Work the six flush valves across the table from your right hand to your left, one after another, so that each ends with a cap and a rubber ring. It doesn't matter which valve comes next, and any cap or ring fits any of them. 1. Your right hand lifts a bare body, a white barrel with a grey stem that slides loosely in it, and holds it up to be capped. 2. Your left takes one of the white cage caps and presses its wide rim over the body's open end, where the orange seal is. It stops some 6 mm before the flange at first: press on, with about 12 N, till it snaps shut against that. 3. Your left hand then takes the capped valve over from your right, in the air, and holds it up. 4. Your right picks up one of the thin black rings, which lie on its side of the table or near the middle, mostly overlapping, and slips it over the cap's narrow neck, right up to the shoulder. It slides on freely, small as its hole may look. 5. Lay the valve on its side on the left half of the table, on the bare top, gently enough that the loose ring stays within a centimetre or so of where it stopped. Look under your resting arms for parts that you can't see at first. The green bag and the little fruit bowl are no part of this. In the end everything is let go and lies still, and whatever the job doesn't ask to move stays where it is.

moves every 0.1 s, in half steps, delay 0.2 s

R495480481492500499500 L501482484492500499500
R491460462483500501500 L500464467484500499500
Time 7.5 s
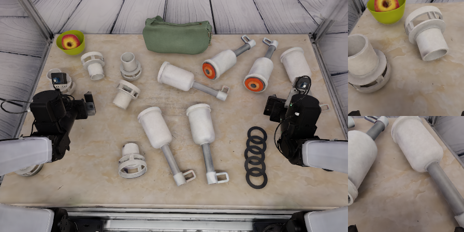C562 R592653350533544584594490468086 L418649351490546588600506508086

R463450435467500503500 L489460463462496493500
R437456420454498505500 L479466469445494487500
R399494411436496508500 L455508487416488479490
R385532399419496509500 L440558488390484471490
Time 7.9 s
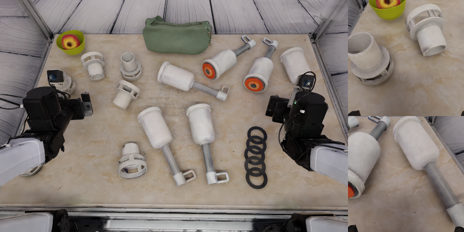C562 R588645345530549582595489471086 L417643348490553584599506508086

R377548398414494510500 L434576490377482468494
R378538399417494510500 L439572483376482466500
R379528404422494509500 L442512516419484476500
R370518408426492511500 L442458556461488485500
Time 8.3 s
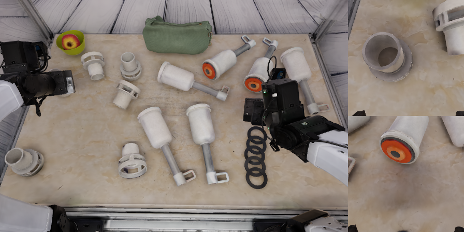C562 R564643336517573566598489486086 L405642358490583555599500517076

R364514410426490511500 L467456533483492491500
R362512409427490513500 L490478503488496494500
R379498437445490514500 L507510470482498493500
R394484463464490515500 L508518471485500494500
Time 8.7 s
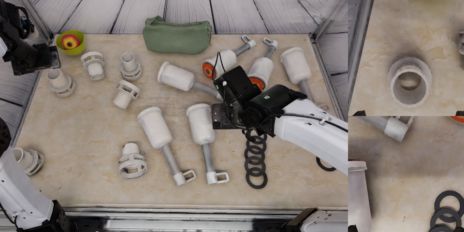C562 R539644326506591540600494499086 L395636370492592539597498523076

R440484478479494509500 L505514484491500494500
R475490484487498503500 L503510490495500496500
R500502480489500498500 L502508493
R505504484491502494500 L499508496
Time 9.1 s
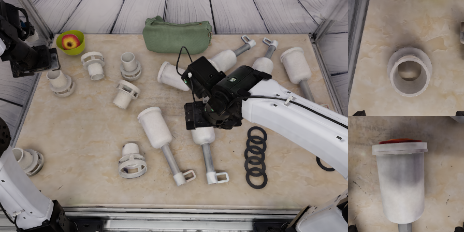C562 R522642322496596526600502506086 L396637367494594535597498523076

R504504489492502496500 L500506497
R503502490495500496500 L499506498
R502502493 L499504498
R501500494
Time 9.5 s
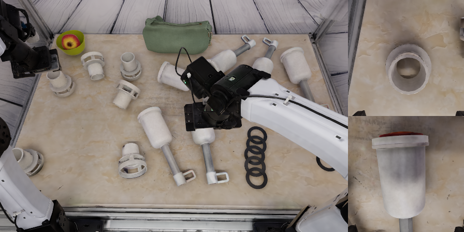C562 R522642320497597523600502506086 L396637366495594534597497523076

hold
hold
hold
hold
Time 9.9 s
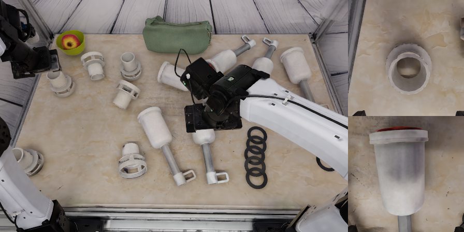C562 R522643319498598522600501506086 L396637366495594533597497523076

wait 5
R489518508505496504500 L497520515
R478540514509492506500 L492540529
R477568513509490506500 L489562541503498500500
R480590507507488502500 L488572547
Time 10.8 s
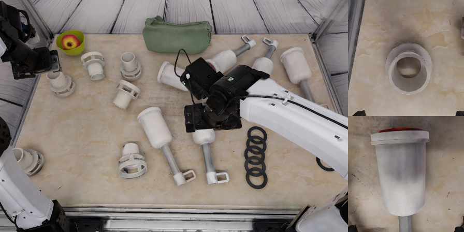C562 R522643320497597523600502506086 L396639366495594533597497523076

R488592511503490500500 L490562543507500502500
R492584516503494500500 L492552539507500502500
R495570516 L495536529507500502500
R501560514501496502500 L495528524507500502500
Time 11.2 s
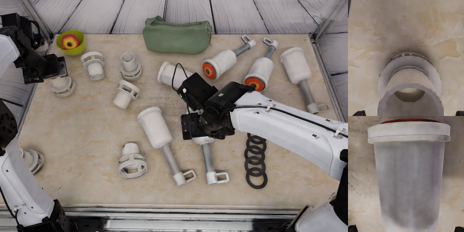C562 R520655320496597524600502509086 L395651371495595530597497524076

R503548510 L498514514
R505542506499496498500 L499502508503500500500
R508530501 L500496507
R512522496498498497500 L500496507
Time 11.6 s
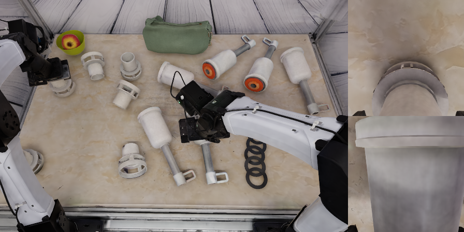C562 R519663321495597524599502510086 L394656373495595531597497524076

R512516496 L500496507
R514514495 L500494507
R512514496 L500494507
R514514495 L500494507
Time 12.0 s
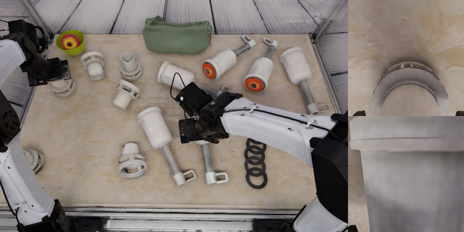C562 R519665322495597524599502511086 L394657373495595531597497524076

R514514495 L500494507
R512514496 L501492504
R512512496498498497468 L500494503501500502460
R506506498499498498468 L501498502501500502460
R502504499500498500482 L501498502501500502476
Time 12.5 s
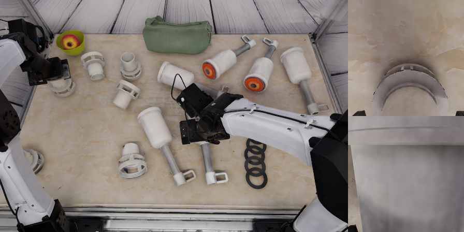C562 R520666321496597523599501511079 L394656373495595532597497524067

R502504499499498498485 L500498500501500502483
R502504499500498500485 L500498500501500502483
R502504499500500500485 L498498501501500502483
hold
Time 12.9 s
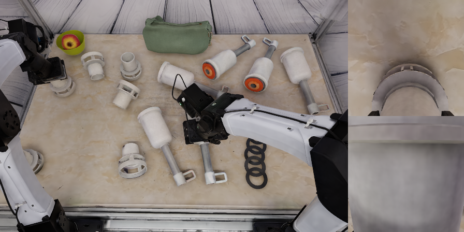C562 R520666321496597523599501511070 L394656373495595532597497524052

R502504499
hold
hold
R502504499
hold
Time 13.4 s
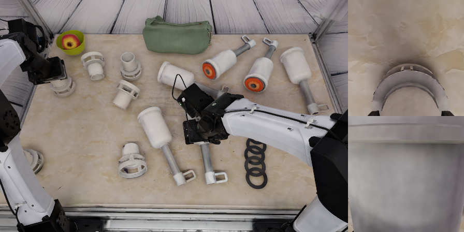C562 R520666321496597523599501512070 L394656374495595532597497524052

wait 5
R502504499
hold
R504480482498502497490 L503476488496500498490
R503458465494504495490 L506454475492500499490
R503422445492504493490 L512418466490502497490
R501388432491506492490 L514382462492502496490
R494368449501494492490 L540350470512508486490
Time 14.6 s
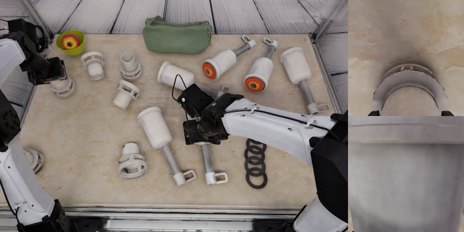C562 R521666319498598521599500512070 L395656372496595530597497524052

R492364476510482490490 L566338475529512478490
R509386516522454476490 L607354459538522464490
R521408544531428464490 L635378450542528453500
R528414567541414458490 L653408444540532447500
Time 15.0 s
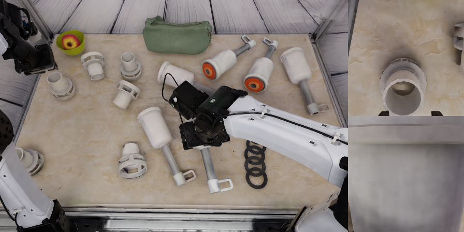C562 R518651312500598519598496519070 L399636369501593537597491522035

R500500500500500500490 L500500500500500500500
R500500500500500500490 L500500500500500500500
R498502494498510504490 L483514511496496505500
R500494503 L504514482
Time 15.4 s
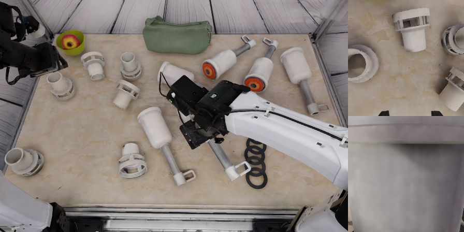C562 R521648316506596526589483543070 L413624362518586548596474510034

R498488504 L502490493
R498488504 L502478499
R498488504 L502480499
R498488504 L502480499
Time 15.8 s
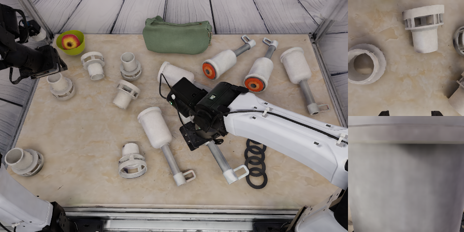C562 R521649315506597524589484542070 L411629361516588545596476513034

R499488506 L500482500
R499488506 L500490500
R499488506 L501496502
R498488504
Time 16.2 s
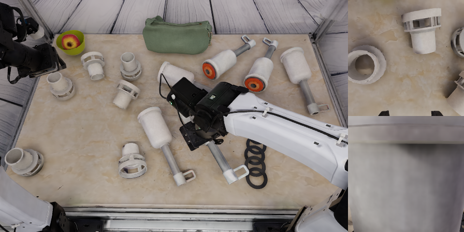C562 R521649315506597524589484542070 L411627361516587546596476512034

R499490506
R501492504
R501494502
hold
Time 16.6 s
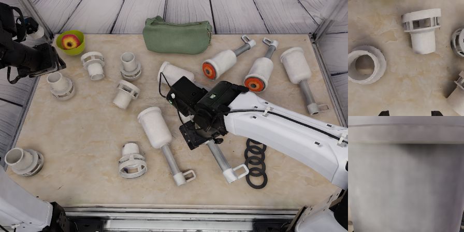C562 R520648315506597525589484542070 L411627361516587546596476512034

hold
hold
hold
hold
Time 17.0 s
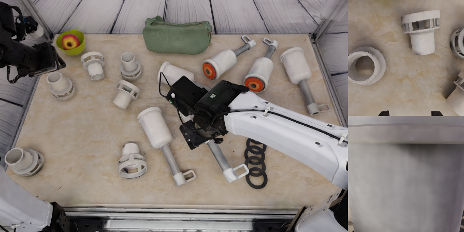C562 R521648316506597525590483541070 L411626361516587547596476512034

hold
L466542485464496512540
L434580473430490523540
L410578508432486529523
L403574524442484529500
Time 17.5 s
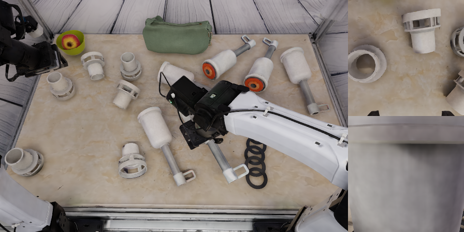C562 R521648316506597525590483541070 L410625362514589543597478513063

L431548502460490523500
L459524483474494515500
L484518462479498509500
L488518471484500505500
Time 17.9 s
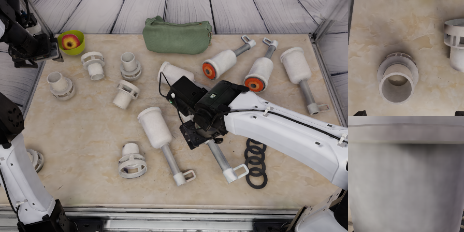C562 R521648316506597525590483541070 L399632370502597525597492523075

L489516483488500504500
L489516486491500504500
L491514492492500503500
L492516496
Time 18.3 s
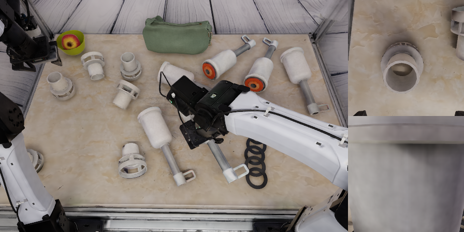C562 R521648316506596526590484541070 L398632367501598520597495523075

L495514496
L497512500
L498506501
hold
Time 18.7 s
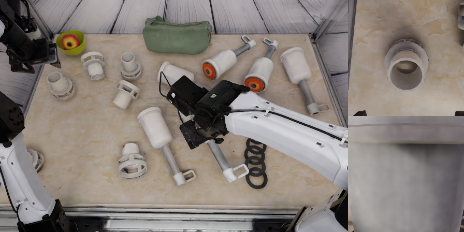C562 R521647316506596526590484541070 L397634366499599517597497523075

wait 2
L497516512506498501500
L493532523510498503500
L490556530510498503500
L489564531510498503500
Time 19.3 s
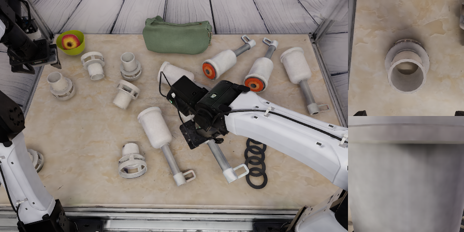C562 R521647316506596526590484541070 L397636367499599517597497523075

L490560530510498503500
L492564526507498502500
L495562519
L497558515503498500500
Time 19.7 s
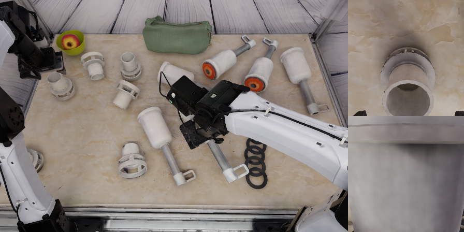C562 R521647316506596526590484541070 L396645369499598518597497523075

L498546511
L497536510502498499500
L499524506
L500516500499498498500
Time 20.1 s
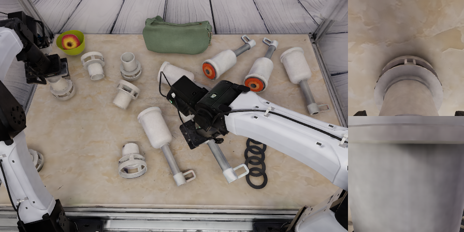C562 R521647316506596526590484541070 L396653370499598517597497523075

L502510499
L503508498
L503510498
L503508498
L503508498
L503508498
L503508498499500498460
L503508498499500498460
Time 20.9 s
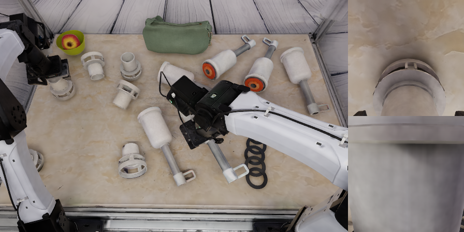C562 R521647316506596526590484541070 L396655370499598517597497523075

L502506499500500500477
L502506499500500500485
L502506499500500500484
L502506499500500500484
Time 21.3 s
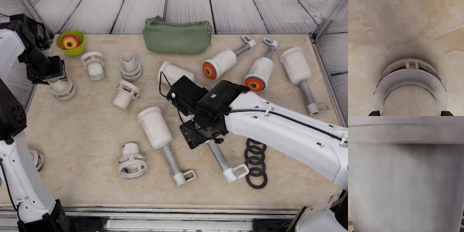C562 R521647316506596526590484541070 L396655370498599517597497524051

L502506499
L502506499
L502506499
L502506499
L502506499
L502506499
L500506500
L502506499
L502506499
L502506499
L502506499
L502506499
L500506500
R507488515508482491490 L505480486494500499490
R513476530518462484490 L508456474489500498490
R517456552533438475490 L513418465489500496490
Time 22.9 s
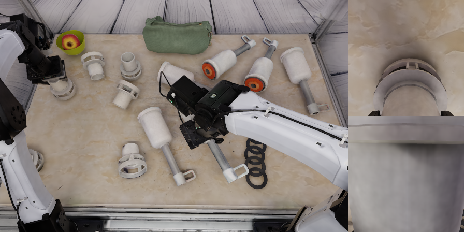C562 R521647316506596526589483541070 L396655370498598517597497524051

R518438567545422470490 L519384465492502493490
R521432574555416470490 L554362479521510481490
R520434575558416471490 L589350488544520469490
R515434576562416476490 L631360468556528455490
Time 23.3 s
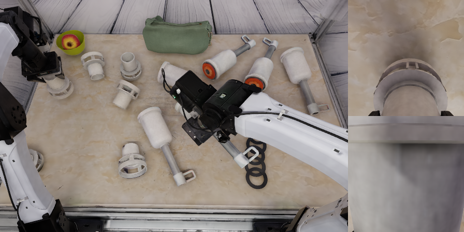C562 R522641322504591541574470560070 L397647368500599514597496524051

R507428578565414480490 L655356470570534447490
R499426574569412488490 L671374460569538442490
R489422568569408495490 L674390455565540440490
R482426562568404503490 L670400453561538441490
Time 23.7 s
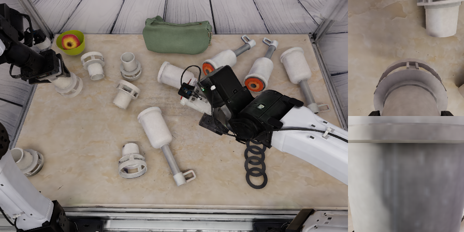C562 R529632332493577563543445572070 L412635357522593529595473514051

R477426555567402509490 L668398450560538440490
R487452545548424511490 L668388450561536438490
R497476535533446513490 L664380448564536436490
R488486517521462511490 L663372446566534435490
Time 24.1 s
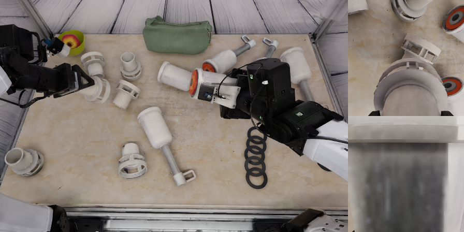C562 R535625341468560573517428567070 L437629345551576540584447492051

R478492507513472510490 L660368443567534433490
R470496500510478507490 L659360442569532432490
R473496501508484507490 L656354437569532429490
R477498503506488505490 L637370449561526438490
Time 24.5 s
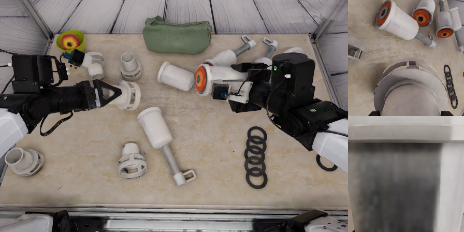C562 R537622345457553573511423563070 L461623333575548544564429469051

R480500503505490506490 L620386456554520446490
R482502503504492505490 L582426475536512468490
R488504504502494503490 L553464490519506485490
R492502503 L522472503514502495490
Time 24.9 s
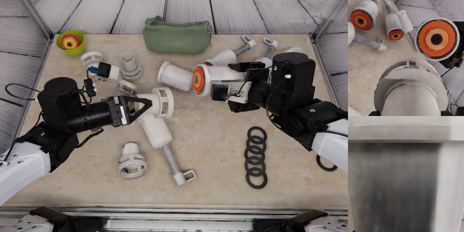C562 R535622345453551572510422562070 L483618323590521538539423449051

R496498501 L509468506514500495490
L507460502516500495490
L507458502518500494490
L507458502518502494490
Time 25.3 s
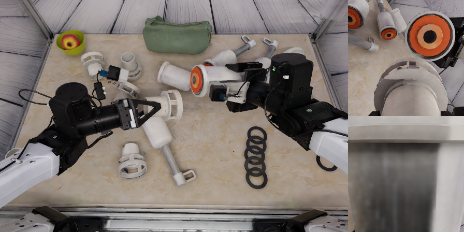C562 R534622345451550572509421561070 L487620323591520537537422449050

L507458500518502494490
L507462500516502495490
L504466499512502496490
L501470502510500497490
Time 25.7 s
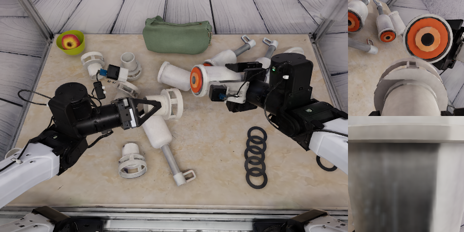C562 R534622345451550572509421561070 L487618323591518537537423447050

L501476502509500498490
L500482503506500498490
L501492502
hold
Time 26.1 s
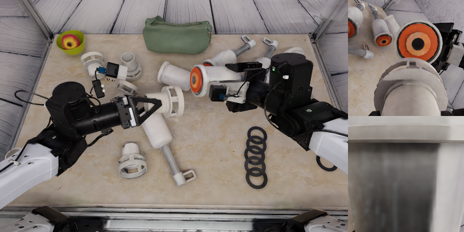C562 R533622345451550572509421561070 L488615323591515538535425444050

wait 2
L515482516498502504490
L530462533498506507490
L539462548495506506490
L539490551489502508490
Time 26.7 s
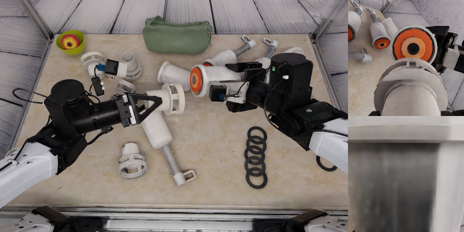C562 R533622345451550571509421561070 L489611324592513537534426442050

R497500500 L529528535483500511490
R494498499 L521540524481496512490
R492498499501500502490 L510536513484496509490
R490496500 L503528508489496508490
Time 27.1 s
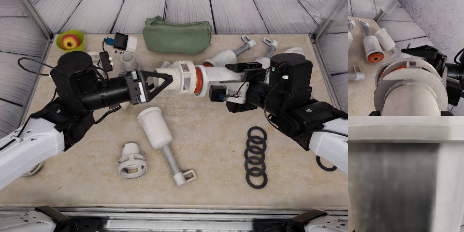C562 R533622345451550571509421561070 L495603332592513536534428439050

R494496502 L500528507489498506490
R497496502 L501530504489498506490
R501496504 L501528504489500506490
R501496504 L501528504489500506490
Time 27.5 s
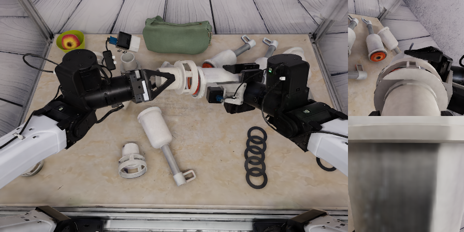C562 R532622345451550571508421561070 L496604332592515537536428441050

R498496504501500504490 L501524502491500504490
R492494503 L500518500494500502490
R490494503 L500508500
R487494503 L500504500
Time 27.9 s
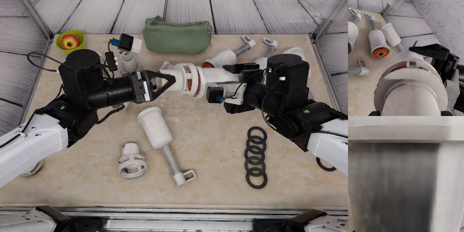C562 R532622345451550571508421561070 L496606333591518537537427443051

R487494503501498504490 L500504500
R488492504
R486492505
R482492506504498505490
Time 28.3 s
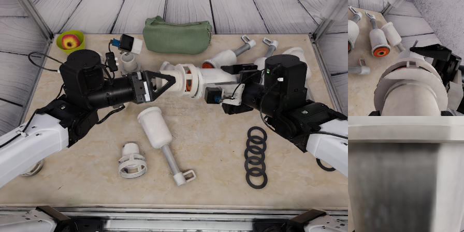C562 R531622344450550570509422562070 L496607333591518537537426444051

R485490507504498505490 L508510501498500501490
R485490507504496505490 L518516507497502502490
R486492505502496503490 L516514505
R488494504 L511502504
